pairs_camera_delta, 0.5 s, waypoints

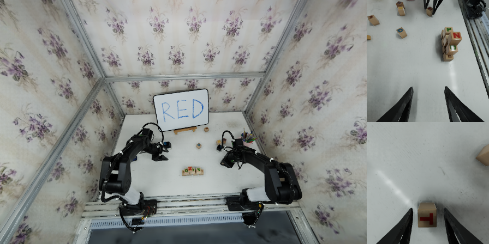R 279 268 934, -32 40 86, 64 -58 50, 51. L -107 214 865, 70 45 55, 4 74 -67, 52. Camera 910, 0 -66 -76

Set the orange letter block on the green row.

R: position x=+1 y=+7 z=+1 rotation rx=-0.6 ry=+0.3 rz=+0.3 grip=+1 | L: position x=+0 y=+0 z=+0 grip=-1
